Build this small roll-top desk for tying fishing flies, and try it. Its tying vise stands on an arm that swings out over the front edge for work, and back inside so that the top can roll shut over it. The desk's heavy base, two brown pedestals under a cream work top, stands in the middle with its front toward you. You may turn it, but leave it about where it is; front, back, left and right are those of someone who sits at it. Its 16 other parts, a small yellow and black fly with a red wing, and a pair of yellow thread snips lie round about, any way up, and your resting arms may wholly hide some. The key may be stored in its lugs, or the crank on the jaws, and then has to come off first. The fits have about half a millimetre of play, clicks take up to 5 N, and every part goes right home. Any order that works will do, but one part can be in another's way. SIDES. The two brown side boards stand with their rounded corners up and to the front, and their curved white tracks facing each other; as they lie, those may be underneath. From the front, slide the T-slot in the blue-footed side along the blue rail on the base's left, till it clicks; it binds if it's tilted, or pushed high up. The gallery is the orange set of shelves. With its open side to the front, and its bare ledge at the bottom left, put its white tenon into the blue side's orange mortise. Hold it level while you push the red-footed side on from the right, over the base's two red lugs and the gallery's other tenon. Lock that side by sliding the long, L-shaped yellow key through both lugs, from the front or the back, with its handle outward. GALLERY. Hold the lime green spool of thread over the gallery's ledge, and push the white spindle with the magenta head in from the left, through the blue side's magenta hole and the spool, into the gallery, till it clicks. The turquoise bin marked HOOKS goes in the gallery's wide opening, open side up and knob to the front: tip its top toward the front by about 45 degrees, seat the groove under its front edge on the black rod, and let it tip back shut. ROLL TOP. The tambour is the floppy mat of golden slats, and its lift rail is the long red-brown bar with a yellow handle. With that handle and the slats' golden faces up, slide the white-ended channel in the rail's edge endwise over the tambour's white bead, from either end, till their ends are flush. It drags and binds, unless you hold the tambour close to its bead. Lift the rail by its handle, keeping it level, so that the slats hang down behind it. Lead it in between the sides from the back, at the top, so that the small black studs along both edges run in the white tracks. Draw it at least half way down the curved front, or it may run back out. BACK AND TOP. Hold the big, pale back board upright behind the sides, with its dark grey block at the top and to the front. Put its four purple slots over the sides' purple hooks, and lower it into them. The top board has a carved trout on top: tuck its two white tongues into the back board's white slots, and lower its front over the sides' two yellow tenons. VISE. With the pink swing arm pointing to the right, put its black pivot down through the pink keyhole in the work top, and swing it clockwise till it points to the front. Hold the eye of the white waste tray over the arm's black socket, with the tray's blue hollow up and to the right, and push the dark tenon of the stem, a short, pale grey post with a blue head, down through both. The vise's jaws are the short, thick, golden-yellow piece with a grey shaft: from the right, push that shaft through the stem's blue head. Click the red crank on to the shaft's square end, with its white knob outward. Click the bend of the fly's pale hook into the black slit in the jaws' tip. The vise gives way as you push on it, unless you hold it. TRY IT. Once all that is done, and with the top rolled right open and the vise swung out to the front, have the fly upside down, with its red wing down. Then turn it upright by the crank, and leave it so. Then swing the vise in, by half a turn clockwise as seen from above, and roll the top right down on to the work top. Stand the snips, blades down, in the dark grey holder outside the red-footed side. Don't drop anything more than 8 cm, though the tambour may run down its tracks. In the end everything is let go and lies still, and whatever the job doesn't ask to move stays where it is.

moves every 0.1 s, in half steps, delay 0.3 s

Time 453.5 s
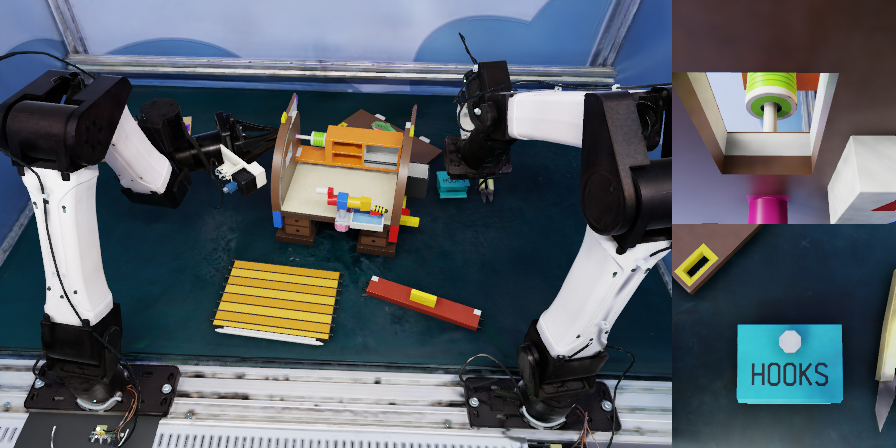C548 R563653420496587550600502506035 L482635425594498534501600504013

L507502493
L507502493
L507500493
L507502493
L507502493
L507500493
L507500493
L507502493
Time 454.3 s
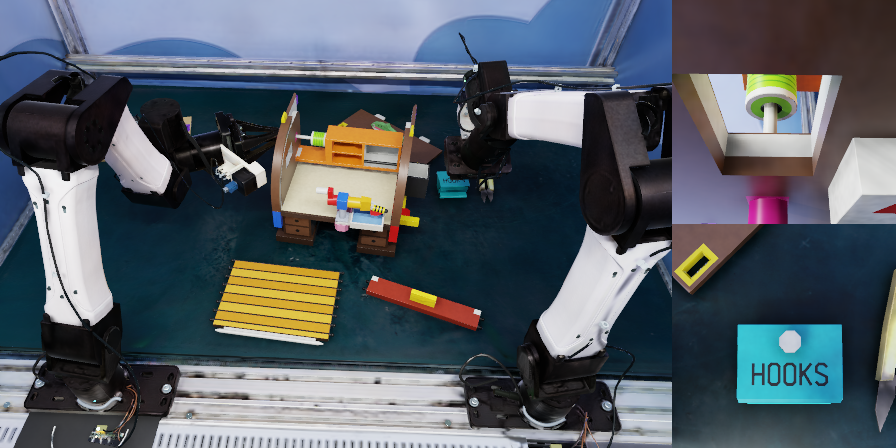C548 R563653420496587550600502506035 L482635425594498534501600503013

L507502493
R500500500500500500540 L503500497500502500514
R500500500500500500540 L497500500500500500514
R500500500500500500521 L497500500500500500512
L490498502
L487496502
L487496502
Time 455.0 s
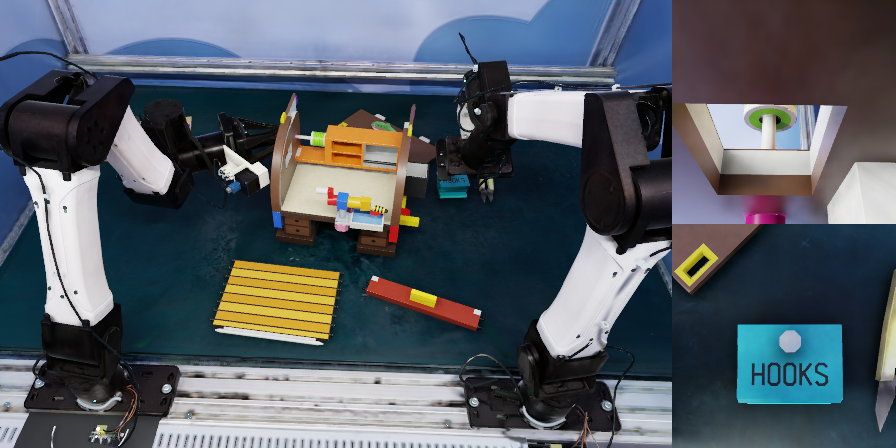C548 R563653420496587550600502506074 L483636424594498534502600502026

L490496499
L491496498
L493496499
L496496499
L500496497
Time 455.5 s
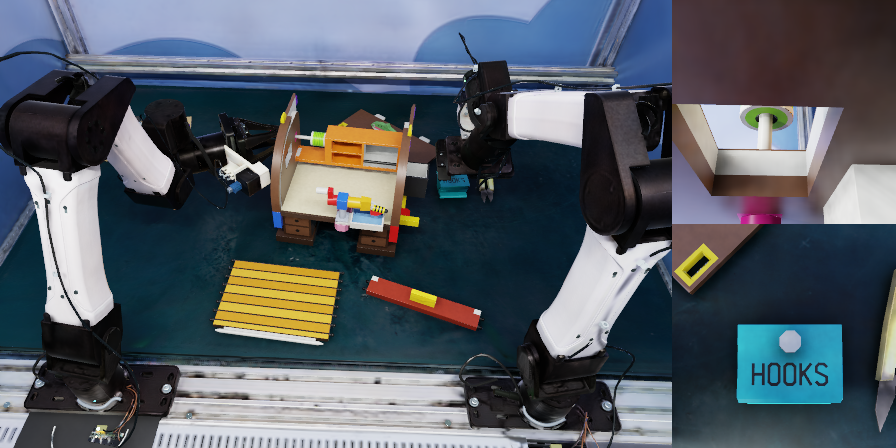C548 R563653420496587550600502506075 L483636425594498535501600501026

L500496497
hold
hold
hold
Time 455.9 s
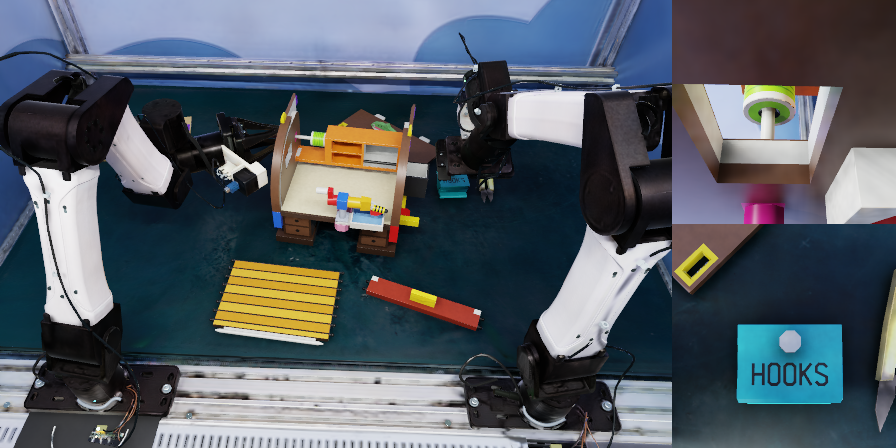C548 R563653420496587550600502506075 L482636425594498534502600502026

R499520513
R500538524
R499558534
R499570534
R498554526
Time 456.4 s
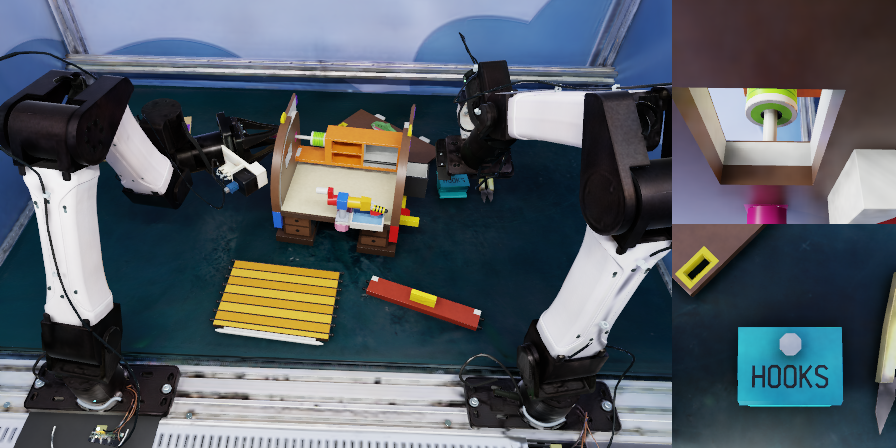C548 R562653422495586551600502506075 L482636424594498534502600502026

R500540524
R501532525
R501530520
R504532517
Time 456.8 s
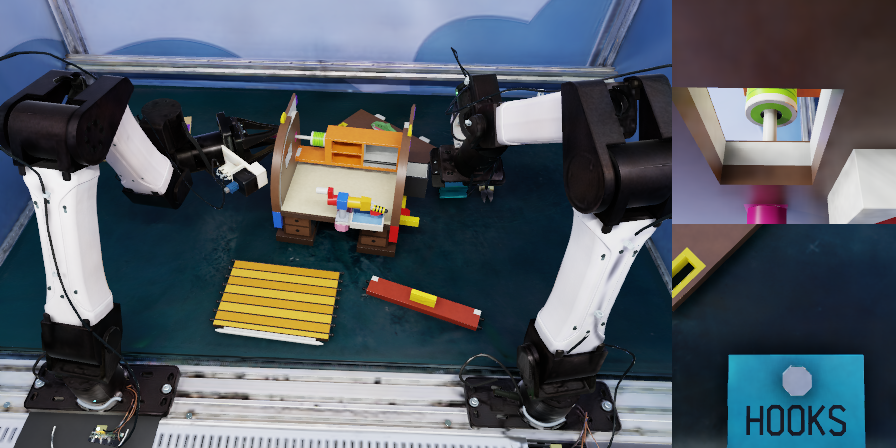C548 R562661425496587549600502506075 L482636424594498534502600503026

R504528517
R504528517
R504524514
R504522514
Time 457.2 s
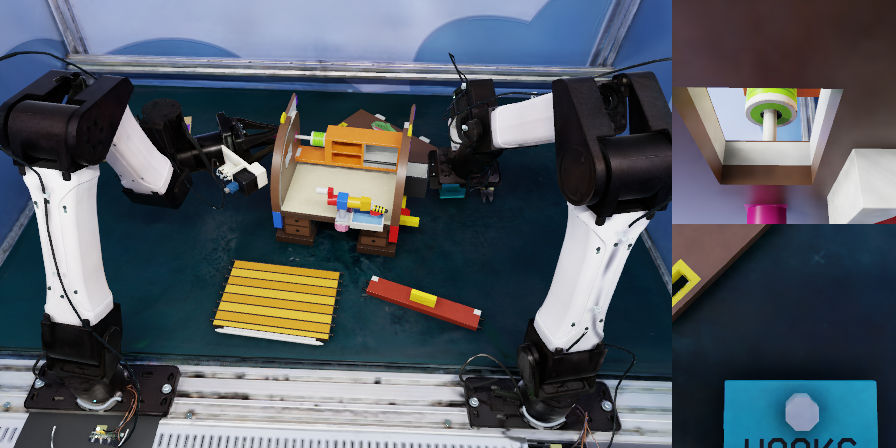C548 R561664427496586550600502506075 L482636424594498534502600503026

R505522515
R504524517
R504524517
R502518515
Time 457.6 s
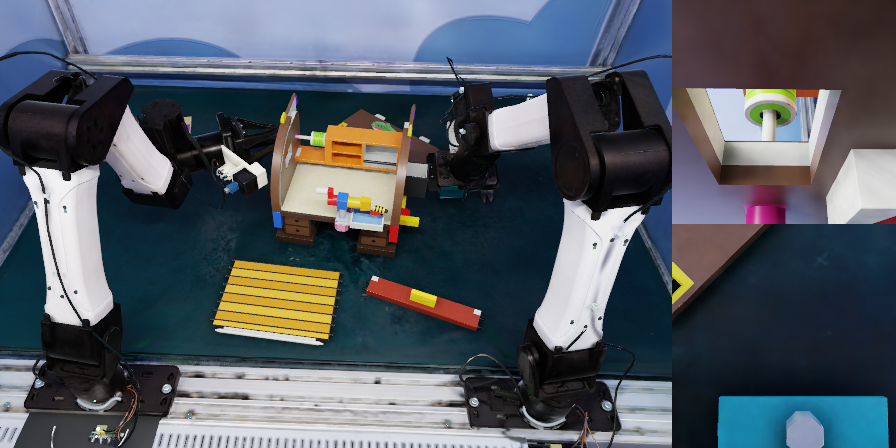C548 R561667428496586550600502506075 L482636424594498534502600503026

R504512514
R504506514
R502506513
R503506511
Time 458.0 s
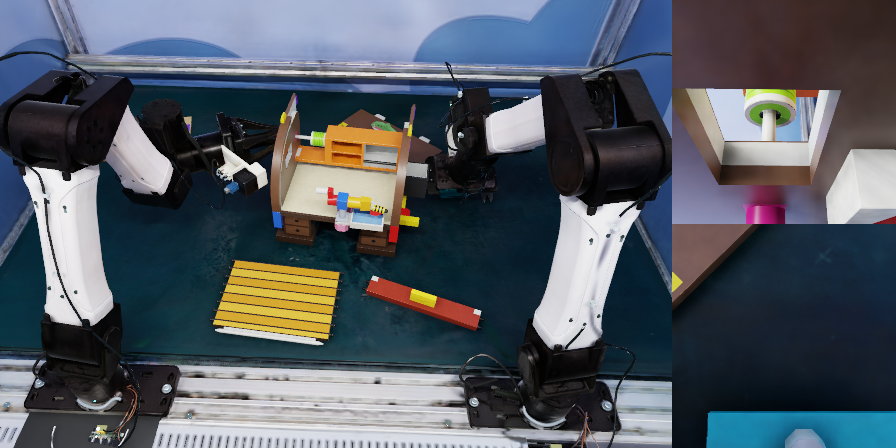C548 R561669429496587550600502506075 L482636424594498534502600503026

R503506511
R503504511
R500500508
R499498504
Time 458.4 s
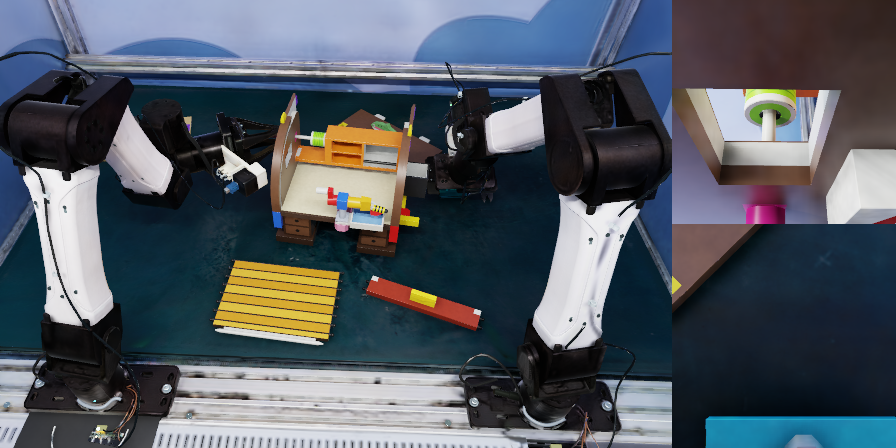C548 R562670429496587550600502506075 L482636424594498534502600503026

hold
hold
R500500500500502500460
R500500500500502500460
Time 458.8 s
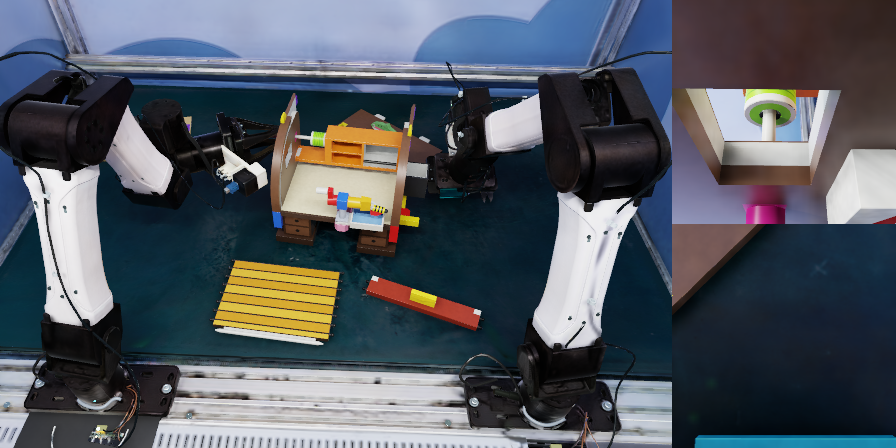C548 R562670430496587550600501506075 L482636424594498534502600503026

R500500500500502500460
R500500500500502500460
R500500500500502500460
R500500500500502500460
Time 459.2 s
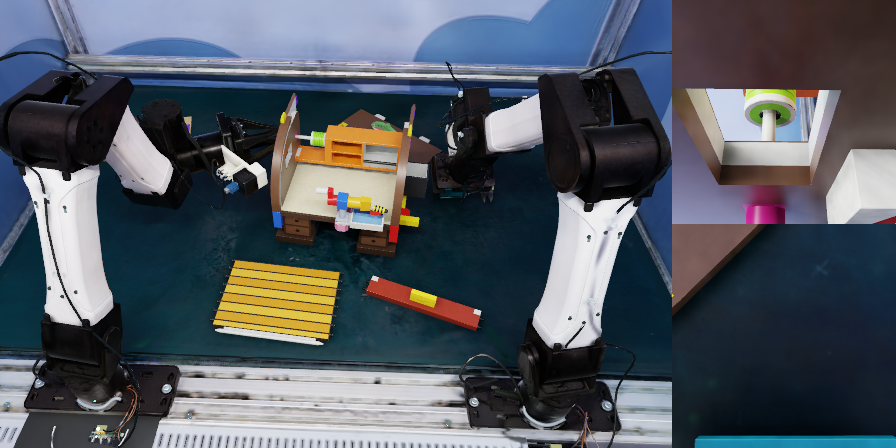C548 R562670430496587550600501506056 L482636424594498534502600503026

hold
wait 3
R500484500 L474500493500498500506
R500470500 L447500484500498500506
R500456497 L431484472496498499500
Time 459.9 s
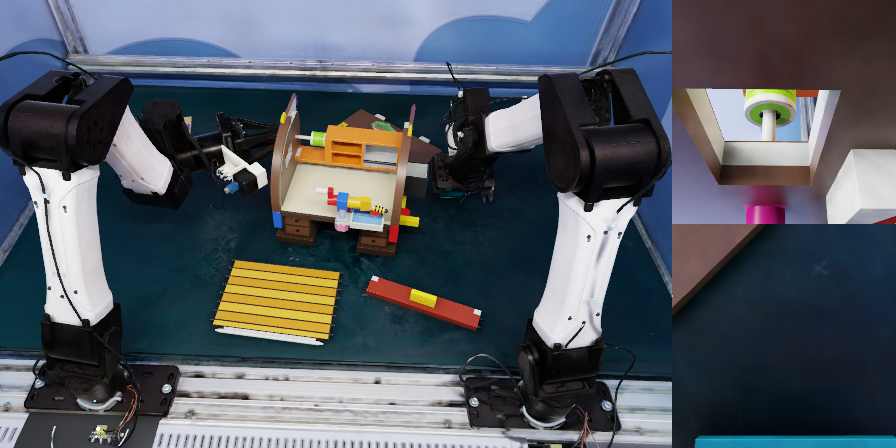C548 R562670430496587550600502506056 L482636424594498534502600503026

R500448494 L432462462493500496500
R501454493 L463460466494504495500
R508436497 L483462477478506491500
R517420499 L494472486461506489500
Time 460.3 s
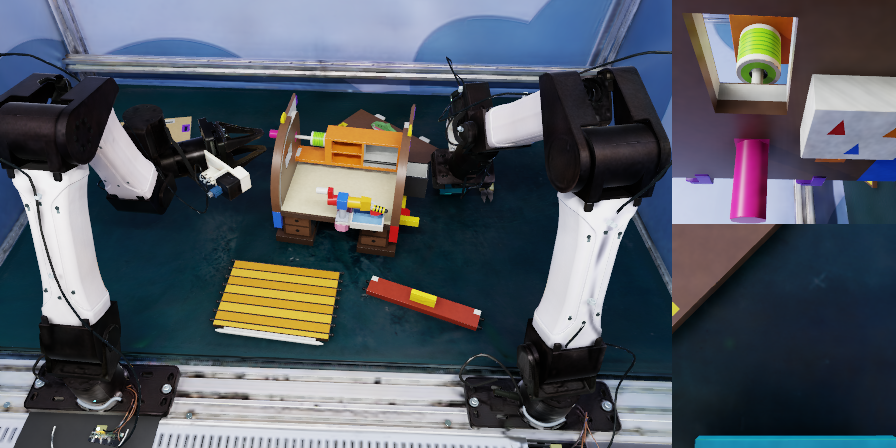C548 R562668431496587549600502505056 L473636423592499538501600500031

R521402503503496500490 L497474494447502487500
R527390506506496500490 L500470503441500485500
R521418498503494500490 L505484507454500488500
R515426492501492499490 L508486515453498487500
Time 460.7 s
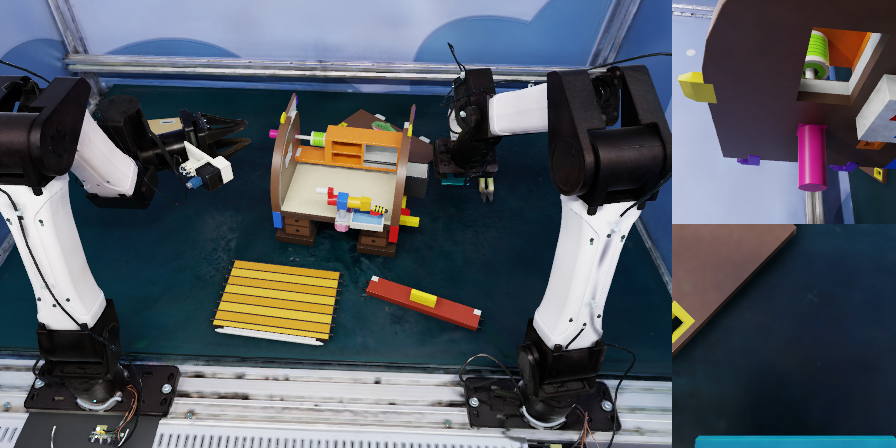C548 R562661432496587549600502505056 L469629419593498538505600493031

R512426489499488499490 L511486518450496487500
R509438490499490499490 L511482518461498489500
R508420497506488500490 L512474519460496488500
R507414495506486500490 L518476522455496487500
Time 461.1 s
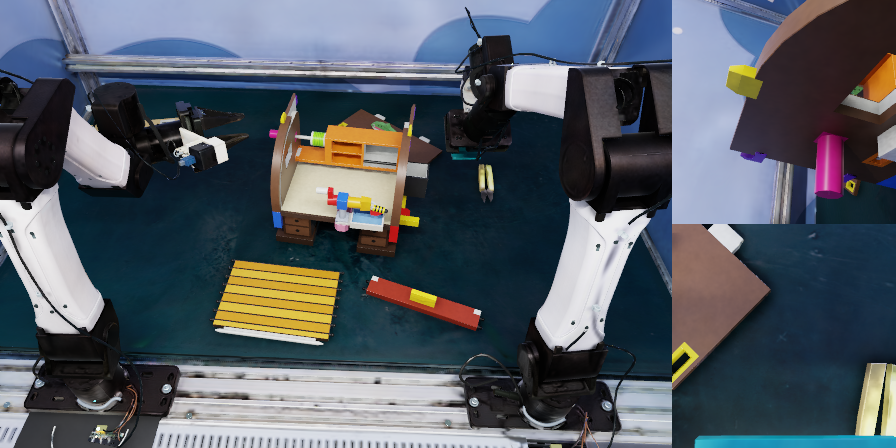C548 R566648435496586551600502505056 L468627420592502539511594468031

R504428493506488500490 L518480516464496489500
R501416499508486500490 L521476519461496489500
R496412496508482500490 L521476519457494488500
R496426496508484500490 L519476517466496490500
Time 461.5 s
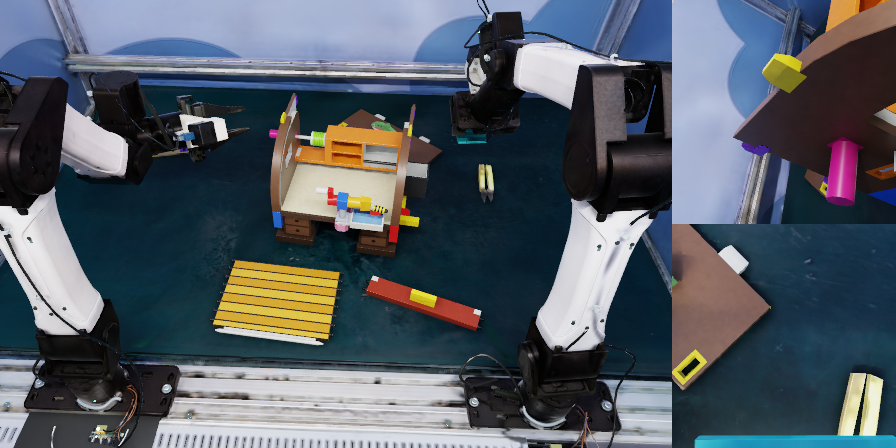C548 R567640437494585553600502508056 L469624422591505540516587454031

R487424499511480499490 L522474517463494488500
R477426495513476498490 L524474519457492488500
R467416497517470499490 L528470520451492485500
R456414501523468499490 L529466521448490486500
